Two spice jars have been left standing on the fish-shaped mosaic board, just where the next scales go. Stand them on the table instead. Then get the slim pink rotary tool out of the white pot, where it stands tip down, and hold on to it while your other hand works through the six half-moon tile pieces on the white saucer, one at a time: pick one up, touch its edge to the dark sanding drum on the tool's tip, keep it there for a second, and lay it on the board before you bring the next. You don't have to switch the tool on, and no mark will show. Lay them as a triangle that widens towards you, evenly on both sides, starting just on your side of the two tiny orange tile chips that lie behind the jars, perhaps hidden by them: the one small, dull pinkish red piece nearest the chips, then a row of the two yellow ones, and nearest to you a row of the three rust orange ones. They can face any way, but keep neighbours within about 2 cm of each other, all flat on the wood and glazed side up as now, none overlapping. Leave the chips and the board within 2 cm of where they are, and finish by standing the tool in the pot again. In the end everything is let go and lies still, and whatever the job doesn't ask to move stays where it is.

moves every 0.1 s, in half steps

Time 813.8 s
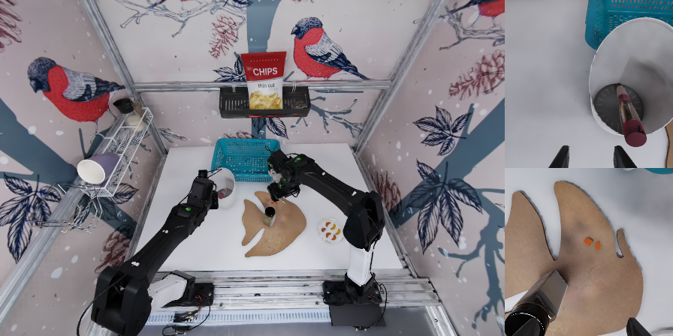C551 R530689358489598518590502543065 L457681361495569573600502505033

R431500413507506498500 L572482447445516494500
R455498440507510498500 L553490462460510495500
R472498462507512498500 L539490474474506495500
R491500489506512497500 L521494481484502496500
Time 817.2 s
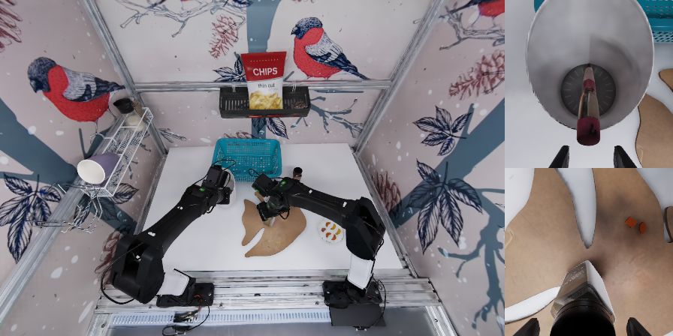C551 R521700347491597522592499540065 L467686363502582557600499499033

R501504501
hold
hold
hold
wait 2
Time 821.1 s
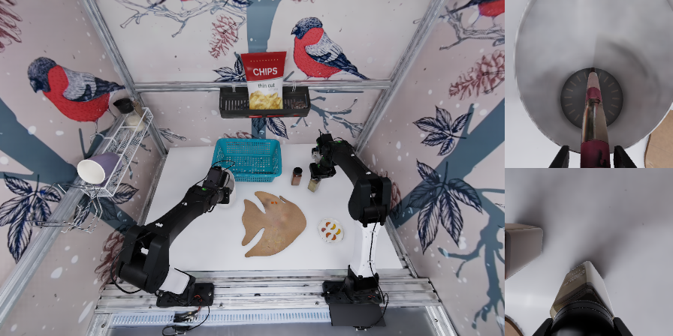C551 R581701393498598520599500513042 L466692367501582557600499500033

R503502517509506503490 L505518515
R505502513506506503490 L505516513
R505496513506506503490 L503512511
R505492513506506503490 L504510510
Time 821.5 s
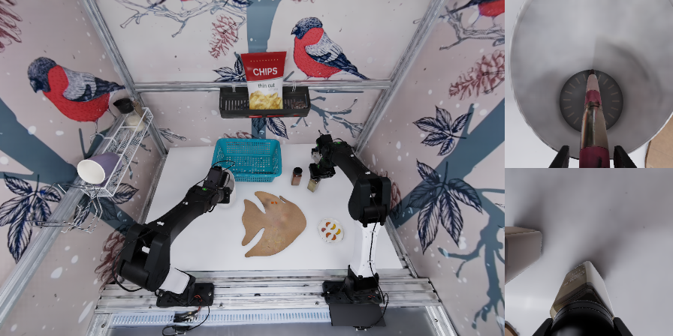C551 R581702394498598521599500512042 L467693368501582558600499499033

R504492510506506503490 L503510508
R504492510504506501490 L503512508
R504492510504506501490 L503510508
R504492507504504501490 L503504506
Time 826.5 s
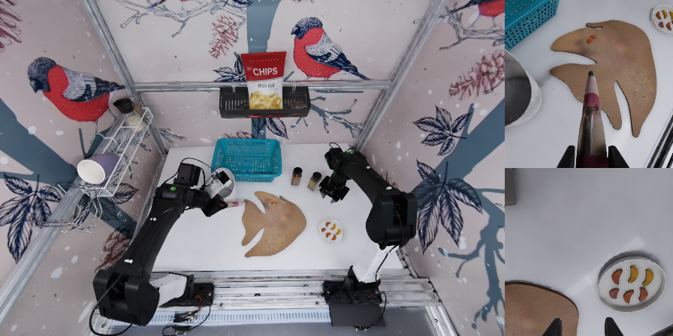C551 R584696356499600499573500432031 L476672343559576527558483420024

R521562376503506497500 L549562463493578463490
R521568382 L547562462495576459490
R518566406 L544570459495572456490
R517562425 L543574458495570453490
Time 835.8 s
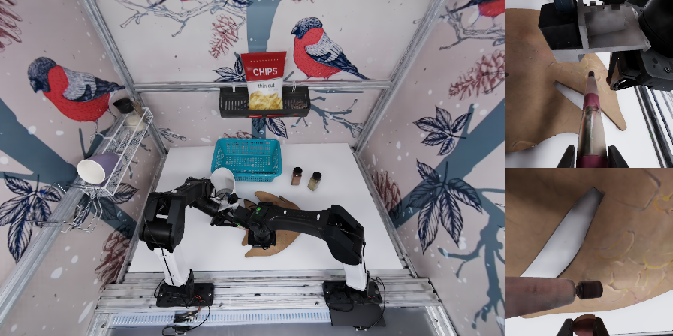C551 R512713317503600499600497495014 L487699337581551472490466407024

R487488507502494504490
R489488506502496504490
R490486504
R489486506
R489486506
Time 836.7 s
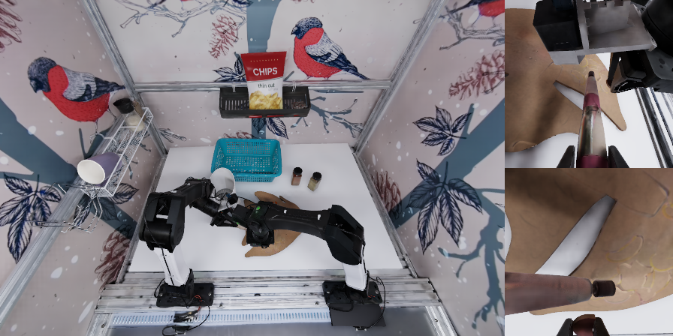C551 R510712318501600500600499497014 L487699337581551472490466407024

R504498498
hold
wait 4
R499498507
R498496514
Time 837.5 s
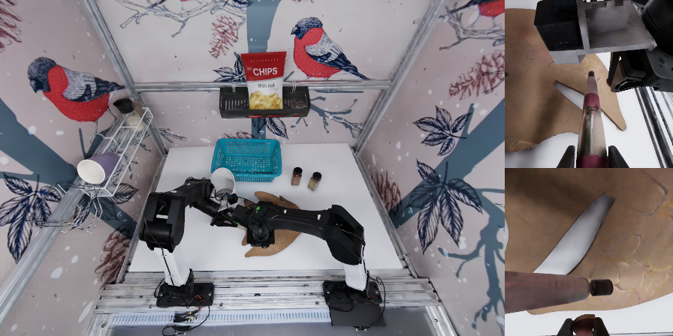C551 R510712318501600500600499498014 L487699337581551472490466407024

R496496518
R495498523
R499504518
R503510511
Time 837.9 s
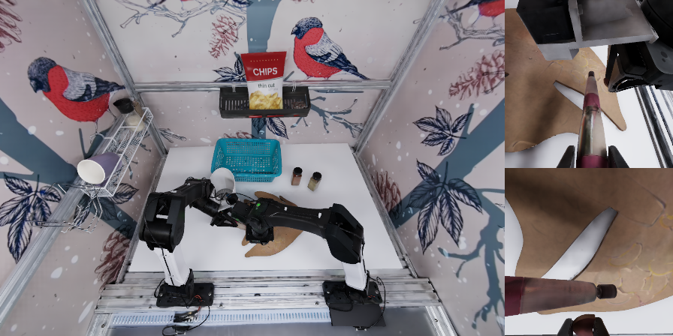C551 R509710320500600501600500498014 L487699337581551472490466407024

R504512504
R503510503
R503510503
R503510503
R503510503
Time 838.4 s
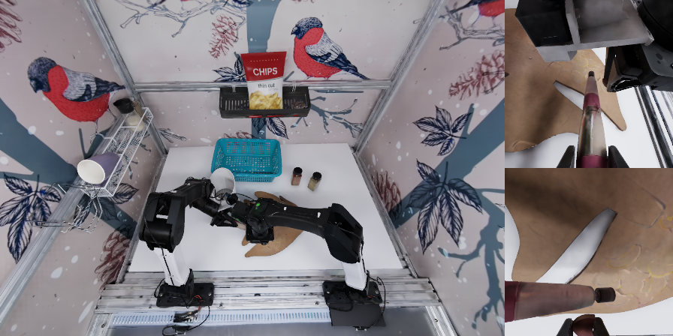C551 R509711320500600500600500498014 L487699337581551472490466407024

R500506503
hold
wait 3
R500498506
R503498508
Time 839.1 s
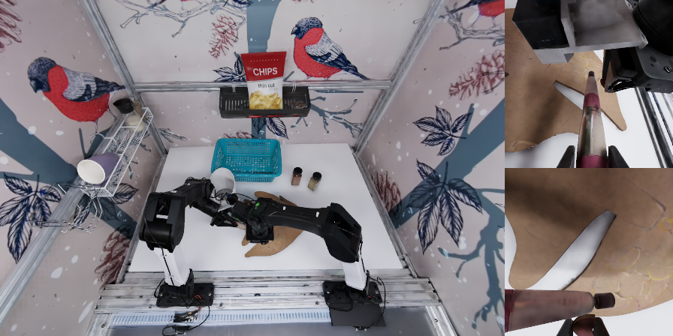C551 R510711321501600500600499498014 L487699337581551472490466407024

R507500513
R507500515
R509500514
R507500513
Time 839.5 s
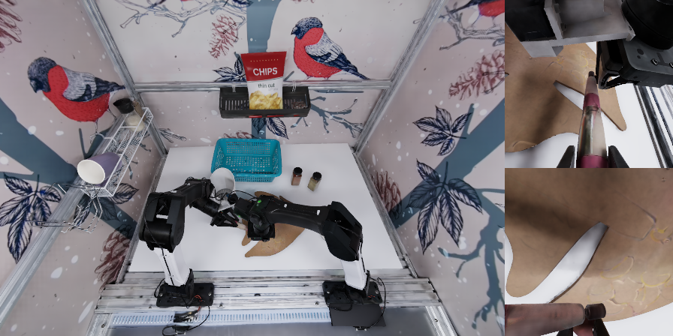C551 R511711323501600500600499497014 L487699337581552473490466407024

R504500507
R503500506
R503500506
R503500506
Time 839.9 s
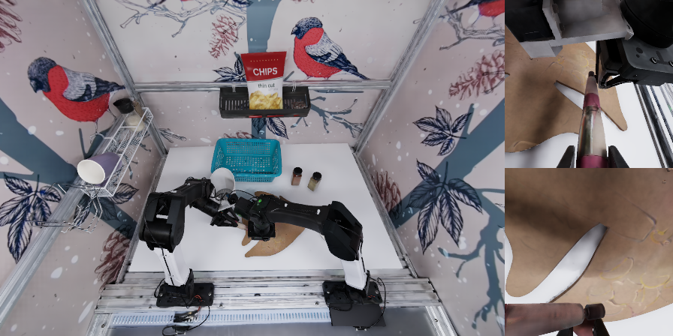C551 R511711324501600499600499498014 L487699337581552473490466406024

R503500506
R503500506
R503500506
R502500504
R502500504
R502500504
R502500504
R502500504
R502500504
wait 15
R507500496
R512500490
R535500486501498499490
R553496485500494500490
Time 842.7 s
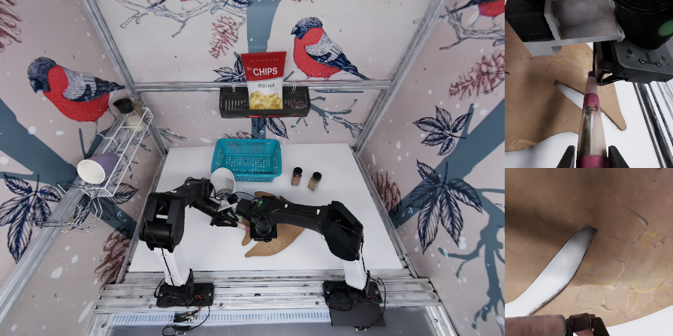C551 R515714323504600500600496498014 L486699337581551472491465407024

R554486510500482506490
R545480540500468508490 L502500504
R527486567499452510490 L503502508
R516492573495438509490 L503504511508502500490
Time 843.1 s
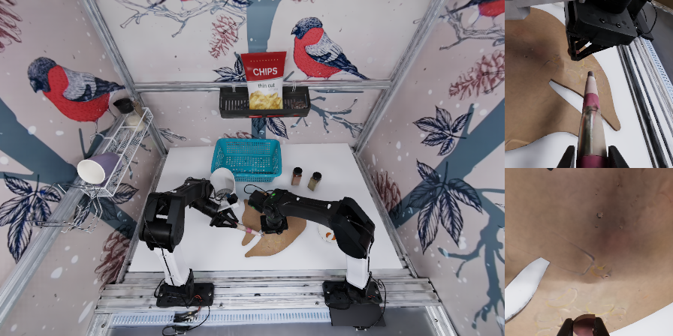C551 R525713333504600503600496509014 L486698335581551471491462408024

R505494576492428509490 L503504511508502500490
R496500579490422507490 L503504511508502500490
R502508574489420503490 L502502510507500498490
R504508568487420502490 L500502508
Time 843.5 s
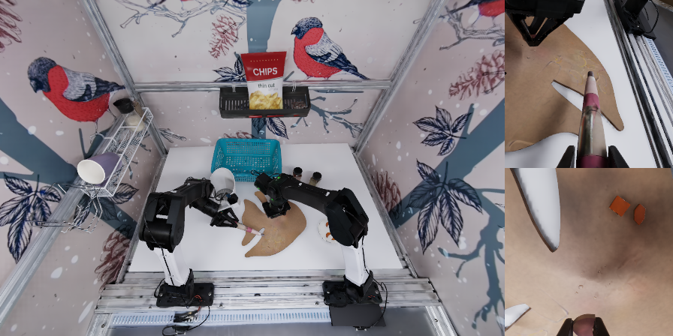C551 R528713352502600505592496538014 L486699336581551472490464407024

R504508565486422503490 L500502506
R501510562486424503490
R495524537486438503490
R492536514485450505490
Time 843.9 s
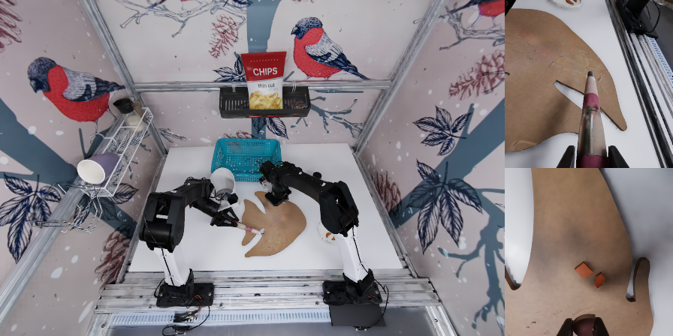C551 R532715366503600505577494563014 L487699337581551473490466407024

R484538488485466505490
R475532479486476509490
R471518481490486510490
R471512481492490512490
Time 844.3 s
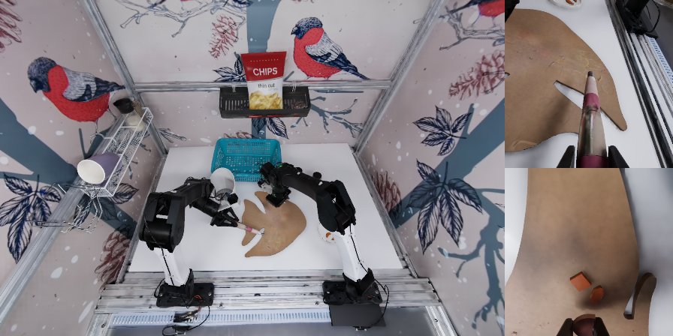C551 R533718367504600503570494571014 L487699337581551473490466407024

R473510477489494512490
R474510475489494512490
R475510474488496510490
R475510474488496510490
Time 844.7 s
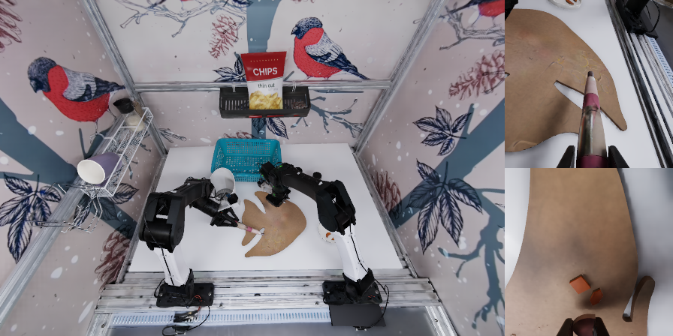C551 R533718368504600504570495571014 L487699337581551473490466407024

R477510475489496509490
R481510476490496507490
R487508482492498506490
R490506488494498503490
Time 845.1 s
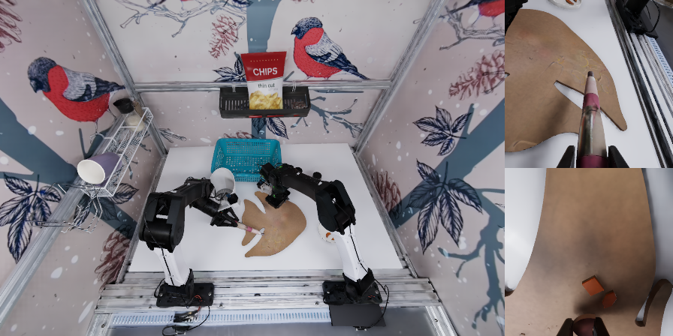C551 R532719365501600500570499572014 L487699337581551473490466407024

R490502493
R496500496
R497496500
R500496503
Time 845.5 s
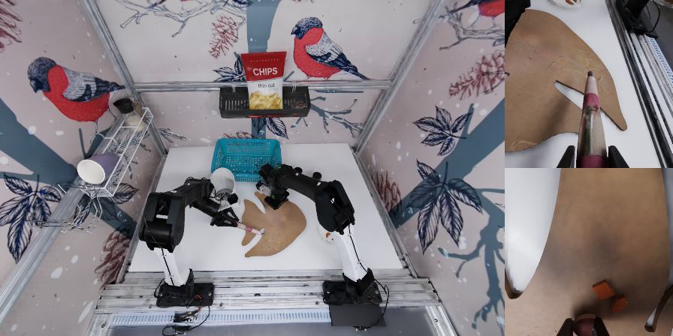C551 R531720364500600499569501572014 L487699337581551473490466407024

R501496501
R501496501
R501496501
R500496503
R500496503
R500496503
R499496504
R499496504
R499496504
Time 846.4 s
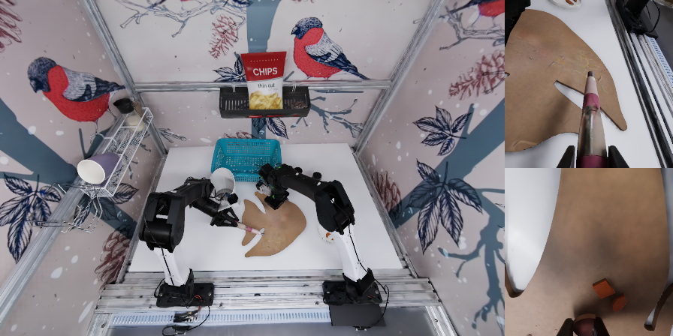C551 R531720364500600499569501572014 L487699337581551473490466407024

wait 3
R500504503
R500510506
R500514506
R500520506
R500520506
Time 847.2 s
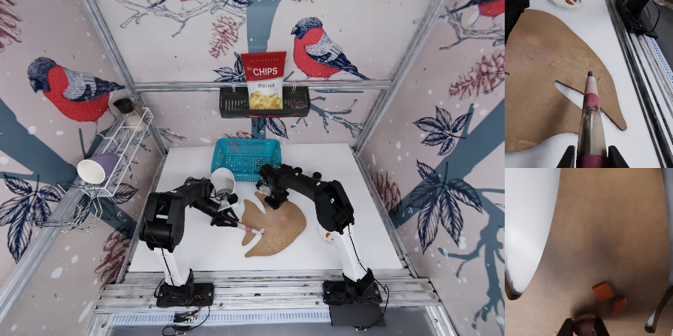C551 R531721365500600498569501572014 L487699337581551473490466407024

R500518506
R502516504501500501514
R502514504501500501508
R504512501500500500505
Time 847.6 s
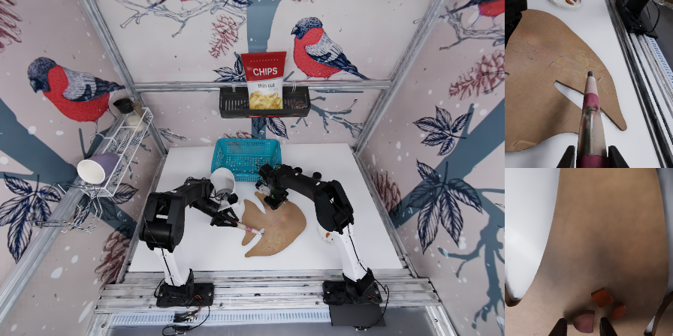C551 R530721366500600500569501572023 L487699337581551473490466407024

R504512498
R506496497
R506480497
R506458497
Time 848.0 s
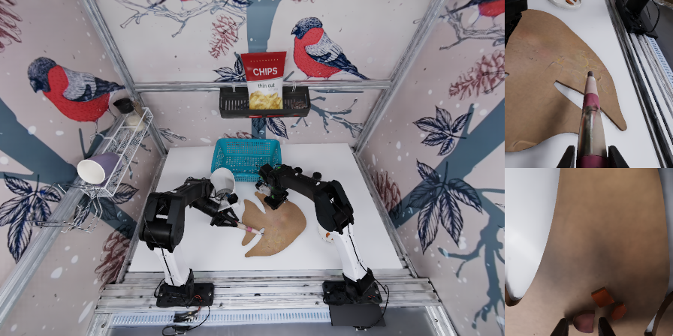C551 R530721365500600499569501573021 L487699337581551473490466407024

R504436498
R510440498501506501500
R520456494501512501500
R545470482500528500500
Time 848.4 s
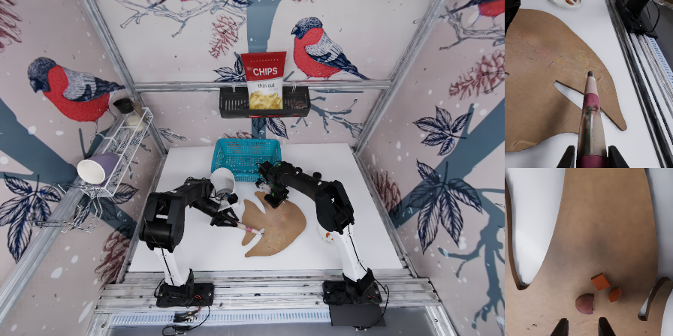C551 R531717364501600498570501572021 L487699337581551473490466407024

R563470474501540501500
R583466474504558504500
R592464482509568505500
R593466484511574505500
